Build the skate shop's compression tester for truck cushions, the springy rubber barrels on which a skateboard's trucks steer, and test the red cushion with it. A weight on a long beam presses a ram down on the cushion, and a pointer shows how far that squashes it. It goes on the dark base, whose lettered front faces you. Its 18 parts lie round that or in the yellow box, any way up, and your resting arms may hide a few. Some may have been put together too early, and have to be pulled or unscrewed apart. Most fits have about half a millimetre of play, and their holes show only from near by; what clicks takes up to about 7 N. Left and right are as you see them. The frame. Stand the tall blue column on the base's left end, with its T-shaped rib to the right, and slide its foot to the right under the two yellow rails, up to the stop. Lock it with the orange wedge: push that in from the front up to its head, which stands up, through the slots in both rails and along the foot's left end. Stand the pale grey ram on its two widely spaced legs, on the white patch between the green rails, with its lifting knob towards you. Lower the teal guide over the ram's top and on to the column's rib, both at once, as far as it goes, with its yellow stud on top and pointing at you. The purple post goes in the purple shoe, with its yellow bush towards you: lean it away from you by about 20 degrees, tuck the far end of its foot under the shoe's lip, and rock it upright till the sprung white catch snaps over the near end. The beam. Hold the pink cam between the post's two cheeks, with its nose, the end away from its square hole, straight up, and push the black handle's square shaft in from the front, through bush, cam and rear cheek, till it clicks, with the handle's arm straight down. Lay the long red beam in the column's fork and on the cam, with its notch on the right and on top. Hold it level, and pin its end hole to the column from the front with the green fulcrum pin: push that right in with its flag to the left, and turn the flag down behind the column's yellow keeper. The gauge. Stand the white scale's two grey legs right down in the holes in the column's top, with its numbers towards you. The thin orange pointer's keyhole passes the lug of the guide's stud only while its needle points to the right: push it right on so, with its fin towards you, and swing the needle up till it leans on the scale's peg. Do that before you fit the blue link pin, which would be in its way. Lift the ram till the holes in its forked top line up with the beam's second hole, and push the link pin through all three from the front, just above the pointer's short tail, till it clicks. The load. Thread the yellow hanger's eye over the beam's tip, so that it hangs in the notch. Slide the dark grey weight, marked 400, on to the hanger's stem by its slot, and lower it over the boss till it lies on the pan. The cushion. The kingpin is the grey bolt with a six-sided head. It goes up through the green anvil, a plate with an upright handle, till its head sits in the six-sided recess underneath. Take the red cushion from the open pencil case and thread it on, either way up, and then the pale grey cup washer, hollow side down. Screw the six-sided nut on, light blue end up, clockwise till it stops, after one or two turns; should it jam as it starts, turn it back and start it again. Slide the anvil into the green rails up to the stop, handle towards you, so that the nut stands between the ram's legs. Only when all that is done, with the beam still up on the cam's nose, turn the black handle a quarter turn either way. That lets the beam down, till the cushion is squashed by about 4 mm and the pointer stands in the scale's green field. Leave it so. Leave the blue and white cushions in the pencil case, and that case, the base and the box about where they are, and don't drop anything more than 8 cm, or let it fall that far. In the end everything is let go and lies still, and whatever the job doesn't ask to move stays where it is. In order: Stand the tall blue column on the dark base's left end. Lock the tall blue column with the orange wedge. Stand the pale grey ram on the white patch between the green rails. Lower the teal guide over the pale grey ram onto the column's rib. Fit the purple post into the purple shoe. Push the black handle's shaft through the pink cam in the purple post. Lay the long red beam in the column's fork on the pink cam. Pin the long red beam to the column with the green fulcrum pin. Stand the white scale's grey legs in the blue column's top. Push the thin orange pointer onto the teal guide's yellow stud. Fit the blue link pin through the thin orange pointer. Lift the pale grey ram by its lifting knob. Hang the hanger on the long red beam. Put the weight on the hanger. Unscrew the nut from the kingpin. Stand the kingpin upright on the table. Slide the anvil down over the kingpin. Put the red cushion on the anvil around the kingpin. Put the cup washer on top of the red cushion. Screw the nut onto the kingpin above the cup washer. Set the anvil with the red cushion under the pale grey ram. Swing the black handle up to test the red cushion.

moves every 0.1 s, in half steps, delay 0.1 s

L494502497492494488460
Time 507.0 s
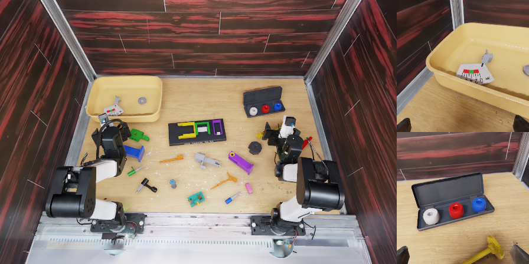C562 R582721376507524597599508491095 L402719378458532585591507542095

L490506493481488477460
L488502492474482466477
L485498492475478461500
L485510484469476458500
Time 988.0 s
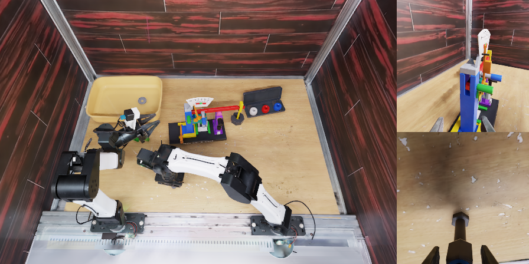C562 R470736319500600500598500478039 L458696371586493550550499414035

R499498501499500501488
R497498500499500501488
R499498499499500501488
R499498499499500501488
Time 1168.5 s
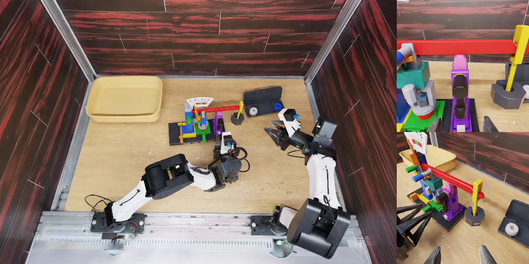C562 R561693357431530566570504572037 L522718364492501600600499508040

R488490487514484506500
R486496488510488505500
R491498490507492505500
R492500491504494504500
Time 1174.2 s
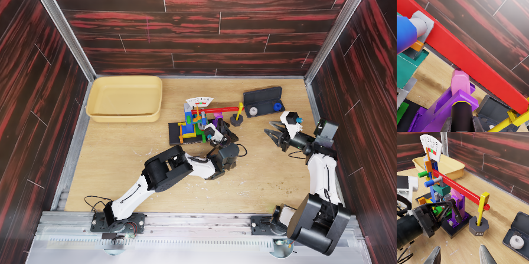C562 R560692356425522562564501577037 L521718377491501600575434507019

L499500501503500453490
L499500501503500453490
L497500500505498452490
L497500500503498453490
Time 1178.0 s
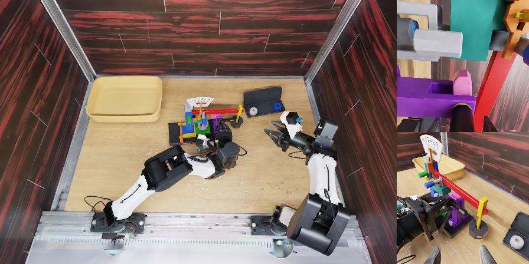C562 R560692356425522562564501577037 L520718378490501599489401500040

L504500445
L503502432
L488474437
L472444446500494497500
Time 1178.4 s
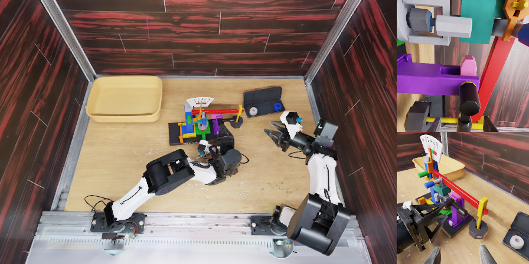C562 R560692356425522562564501577037 L523720370493501600491400501040

L462416456502492496500
L461406457502492496500
L462418456500494500500
L462434453497494506500
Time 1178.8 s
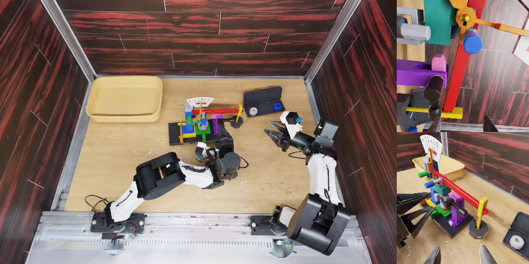C562 R560692356425522562564501577037 L520709364492500600487401499040

L472462466497494508500
L480486481497494508500
L485506492497496508500
L486512494497496508500
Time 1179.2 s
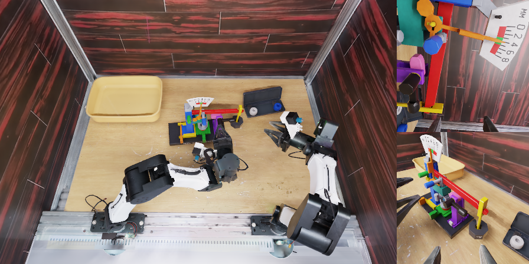C562 R560692356425522562564501577037 L517699359491500600486401499040

L487512495497496508500
L487508495497496506500
L490504495
L493500495
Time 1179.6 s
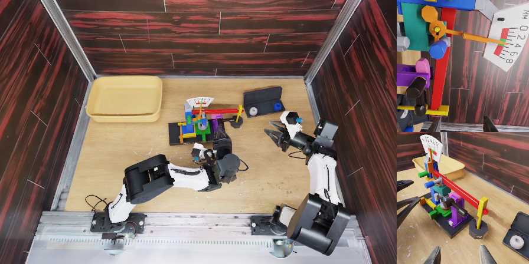C562 R560692356425522562564501577037 L517701359490501600490401500040

L496494496
L497494497
hold
hold
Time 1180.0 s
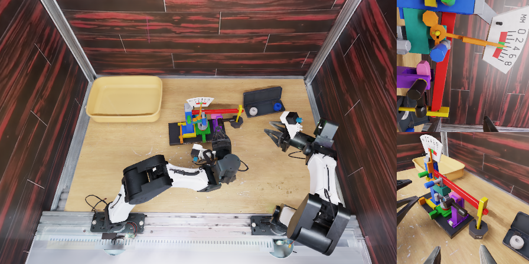C562 R560692356425522562564501577037 L516700358490501599489401500040

hold
hold
hold
hold
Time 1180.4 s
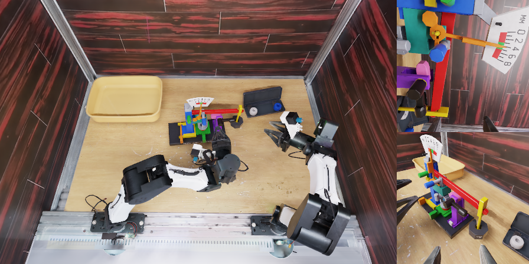C562 R560692356425522562564501577037 L516700358490501599489401500040

hold
hold
hold
hold
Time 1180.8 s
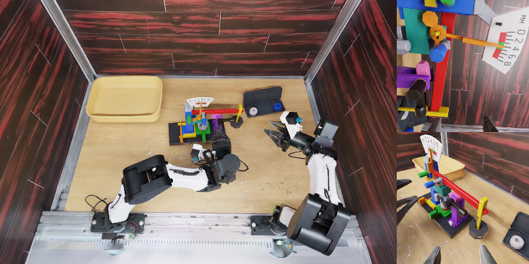C562 R560692356425522562564501577037 L516700358490501599489401500040

hold
hold
hold
hold
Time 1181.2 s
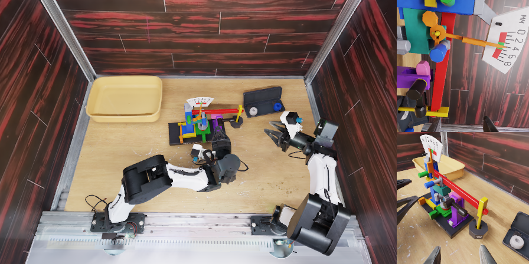C562 R560692356425522562564501577037 L516700358490501599489401500040

done
